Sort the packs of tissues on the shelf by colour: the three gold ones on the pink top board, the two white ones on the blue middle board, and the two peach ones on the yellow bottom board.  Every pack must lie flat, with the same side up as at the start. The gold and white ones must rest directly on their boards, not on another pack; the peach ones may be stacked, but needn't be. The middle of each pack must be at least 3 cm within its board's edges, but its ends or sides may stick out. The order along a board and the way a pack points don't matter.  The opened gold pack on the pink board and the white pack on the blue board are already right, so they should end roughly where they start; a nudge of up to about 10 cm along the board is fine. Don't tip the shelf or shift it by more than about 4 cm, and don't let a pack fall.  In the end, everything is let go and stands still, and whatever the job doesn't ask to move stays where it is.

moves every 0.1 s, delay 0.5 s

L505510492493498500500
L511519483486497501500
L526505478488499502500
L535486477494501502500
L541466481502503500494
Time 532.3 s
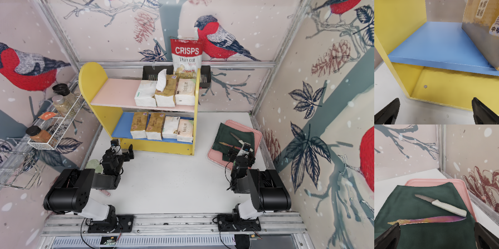C551 R580701370538521590592504460094 L405702374491527596600501509094

L541456485506504499494
L536454494508504497495
L532451503510504496500
L519465510507502497500
L510479513503499498500
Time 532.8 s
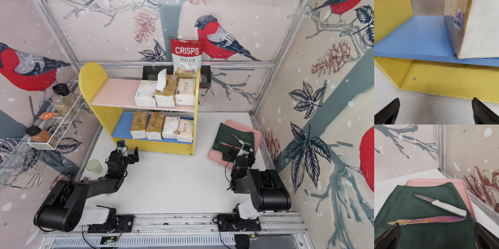C551 R580701370538521590592504460094 L417700368495533594600504504092

L502489510
L500494507
L499493503
L500492503
L500491503
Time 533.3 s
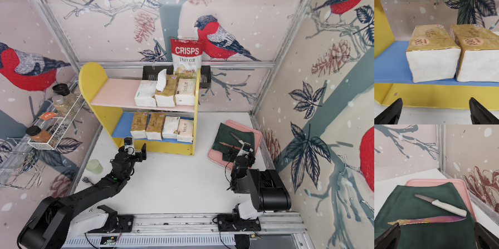C551 R580701370538521590592504460094 L431685367505524597600501495087

L500491503
L500491503
L500494502
L500497501
hold
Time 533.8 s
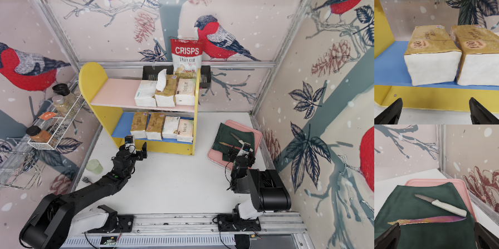C551 R580701370538521590592504460094 L431685368504525597600501496087

hold
hold
L499497511501499500500
L497494521502497500500
L498495530502498500500
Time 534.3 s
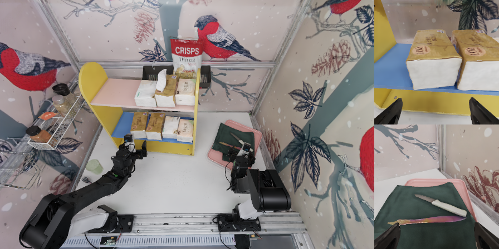C551 R580701370538521590592504460094 L431683369503523597600500497087

L497495533
L497496531502500499500
L499496530
L502496525
L503497521502502500500
L504497512
L502496506502502500500
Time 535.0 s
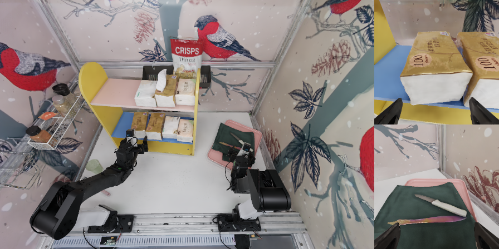C551 R580701370538521590592504460094 L431683378499525597600501501087

L502497503502502500500
L502498502
L501498502
L501497502
L501498502502502501460
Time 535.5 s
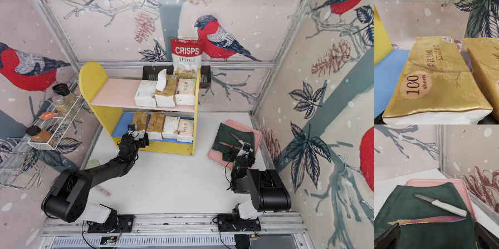C551 R580701370538521590592504460094 L430683386498525597600500502087

L501499502501502501460
L501500501501501501473
L500500500500500501477
L500500500500500501477
L500500500500500500477
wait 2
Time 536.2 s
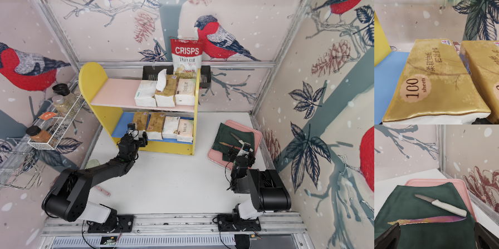C551 R580701370538521590592504460094 L431683387500524597600500500068

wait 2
L499502491495500502490
L498504483489500504490
L495498463489501504490
L491494446489502504490
L489498432489503504490
L488504428489504504490
L487501433489505503490
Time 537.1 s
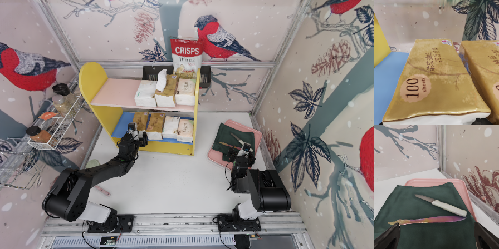C551 R580701370538521590592504460094 L431682386500524597600500500068

L487496438490505503490
L487483446491506502490
L487474451492507501490
L487450459496506499490
L484431463500505497490
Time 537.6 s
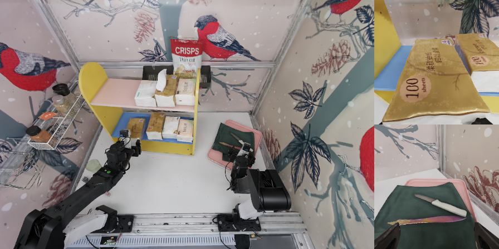C551 R580701370538521590592504460094 L427676366503531595600503496068

L487422472502504497490
L489421478502503498490
L496431487499504499490
L497440493496503499490
L497445496496503499490
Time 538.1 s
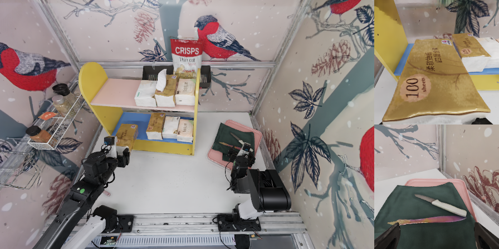C551 R580701370538521590592504460094 L421661348508534594600502490068

L496445495497502499490
L496432504506501499490
L497419513514500499490
L502439535514501499490
L505463553511501499490
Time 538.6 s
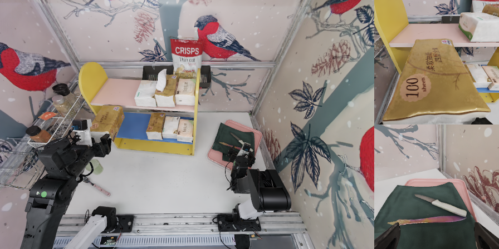C551 R580701370538521590592504460094 L416625343509527596600500491068

L507494568506501499490
L508508575503500499490
L507507573505500499490
L506501567507499499490
L504502550508499499490
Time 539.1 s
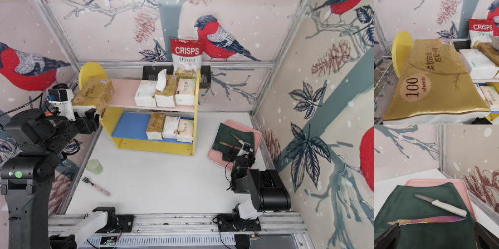C551 R580701370538521590592504460094 L414599352508518598600500492068

L503505537507499499490
L502506516506499499490
L501509504504499499490
L500505499503499499490
L500502495
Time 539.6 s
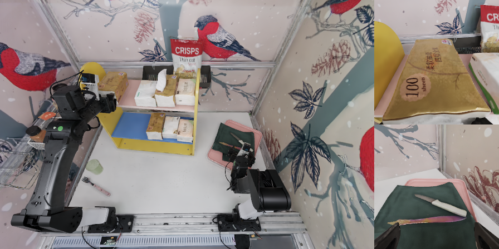C551 R580701370538521590592504460094 L416612384510526596599500490068

L500501494500499499526
L500501494500499499526
L500501494500499499521
L500501494
L500500494
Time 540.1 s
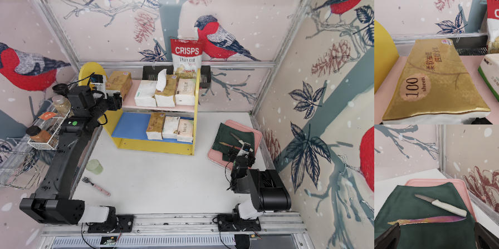C551 R580701370538521590592504460094 L417617391510523597599500489068

L501498495
L501499497
hold
L499502501
L500502501
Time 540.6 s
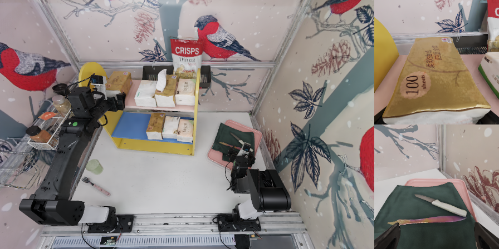C551 R580701370538521590592504460094 L417618391510524597599500490092

L500502501
hold
L500502501
L500502501
hold
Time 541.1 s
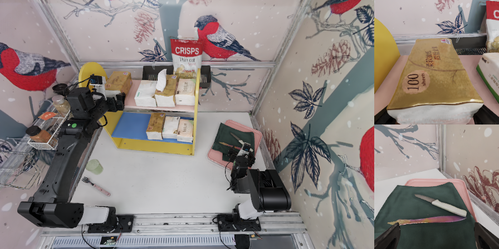C551 R580701370538521590592504460094 L417617390510523597600500490092

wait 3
L499504491498500500500
L498506482497500500500
L496506468496500500500
L493503457496499500500
L489493449499493500500
L485488446502486501500
L504491457503486500500
L526496468502489500500
L543504482500493499500
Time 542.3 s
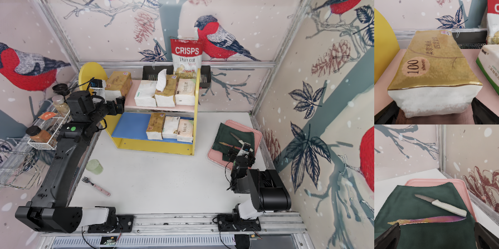C551 R580701370538521590592504460094 L417619385510526596600499490092

L545510491498492499500
L548512495498494500500
L553511498498497500500
L547507504499499501500
L541502509500500500500
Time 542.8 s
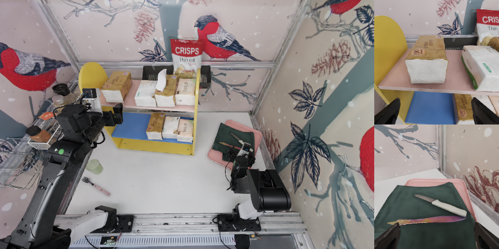C551 R580701370538521590592504460094 L424613367504519598600499496092

L522495513501498499500
L509490513502497498500
L501488508503497498500
L498488504503497498500
L498489502502498498500
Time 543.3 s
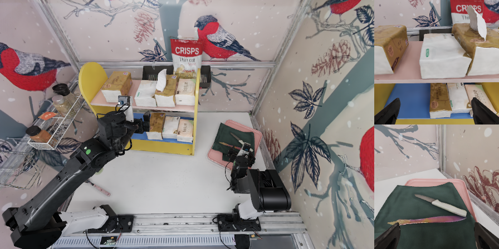C551 R580701370538521590592504460094 L450620364510524597599502490092

L498490502502498499500
L498491502
L498492502
L498494502
L499496501
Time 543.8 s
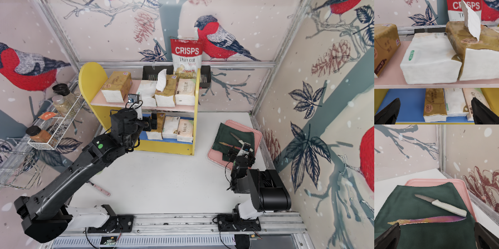C551 R580701370538521590592504460094 L454621368508524597600502491092

hold
hold
hold
L498501512500497499500
L495501523501493499500
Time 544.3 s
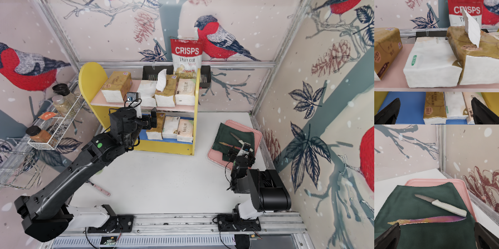C551 R580701370538521590592504460094 L454618368507523597600501492092

L496503532501494499500
L498504534500496500500
L500501531
L503497529
L505497523
L506498519501502500500
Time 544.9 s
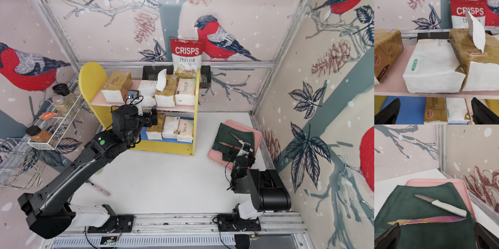C551 R580701370538521590592504460094 L454619372504523597600501496092

L506499511
L505499505
L503499502
L503499501
L503499501
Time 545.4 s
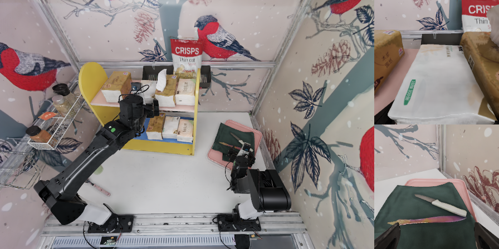C551 R580701370538521590592504460094 L452620385498523597600501502092

L503499501
L502499501500502500460
L502500501500502500460
L501500501500501500468
L501500500500501500472
L500500500500500500472
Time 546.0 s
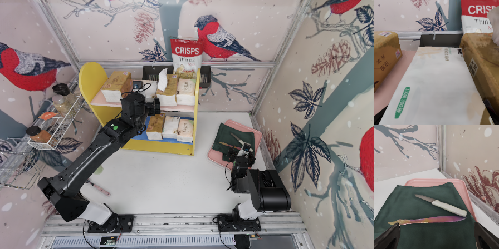C551 R580701370538521590592504460094 L453620386498523597600501501092

L500500500500500500472
hold
hold
hold
hold
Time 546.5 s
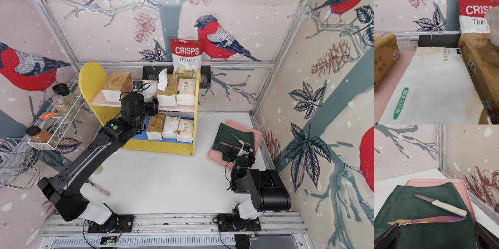C551 R580701370538521590592504460094 L454620387500523597600501500074

L499495492498499501490
L499489484496499503490
L497485463497499502490
L493485444
L485494423498500502490
L474497411
L474493417502502497490
L477487430505504492490
L474506459505502493490
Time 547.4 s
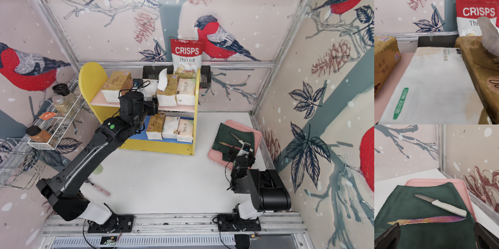C551 R580701370538521590592504460094 L455617382501525597600503498074

L471527480504500495490
L469549495502499498490
L471554502502501499490
L473553502504504498490
L475550502507506497490
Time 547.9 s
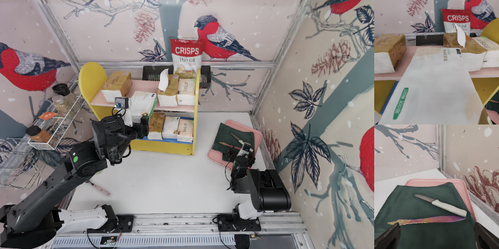C551 R580701370538521590592504460094 L452610351513520597599499487074

L475543506511506495490
L475536510515506495490
L481530523515504496490
L487525532515504498490
L498520544512505499490
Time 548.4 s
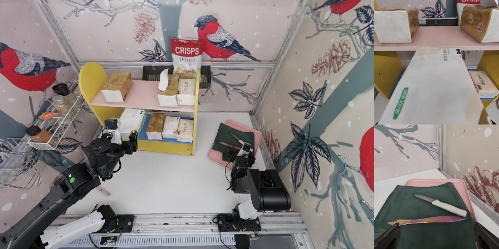C551 R580701370538521590592504460094 L437634348509522597600500490074

L502519550509505499490
L504516553508505499490
L504513553508504499490
L502510552509503499490
L501508553509502499490
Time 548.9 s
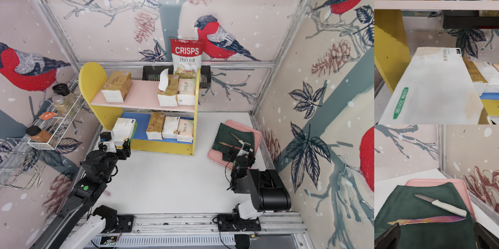C551 R580701370538521590592504460094 L422656356506516599600499495074

L502506544509501499490
L502505533509501499490
L503506516506501500490
L501510507503501500490
L501505502
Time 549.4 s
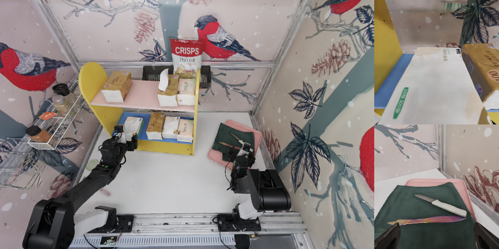C551 R580701370538521590592504460094 L422677379507525597600499492073

L500504499
L500503498500500500521
L500503497500500500521
L500503497500500500517
L500504497
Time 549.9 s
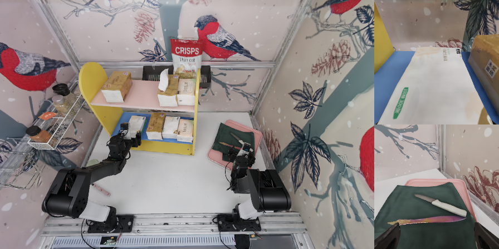C551 R580701370538521590592504460094 L422685389508524597600500492073

L500505497
L500506497
L500506497
L500504498
L500502499
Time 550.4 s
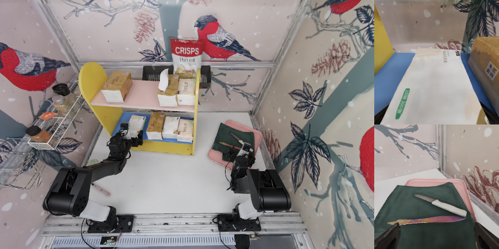C551 R580701370538521590592504460094 L422685389508522597600500492092

hold
hold
hold
L499502490498500500500
L498505479497500500500
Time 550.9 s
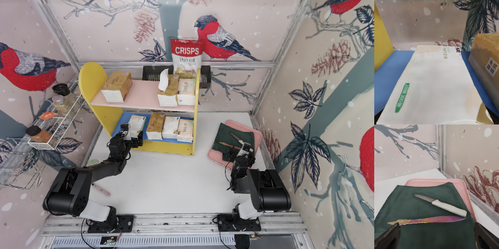C551 R580701370538521590592504460094 L422686388508523597600500492092

L494509464494498500500
L492510454493497501500
L491497450498491500500
L490487448503485500500
L512484460505486498500
L528487472504487497500
L546498484500492498495
